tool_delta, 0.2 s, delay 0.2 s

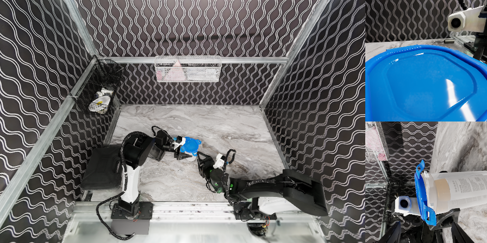R 89 735 352, -44 19 88, 9 98 -17, 57. L 47 793 426, 99 8 -11, -12 2 -99, 76. Camera 886, 0 78 63, 100 0 0

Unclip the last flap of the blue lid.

R497475503522499507501 L500500500500500500458
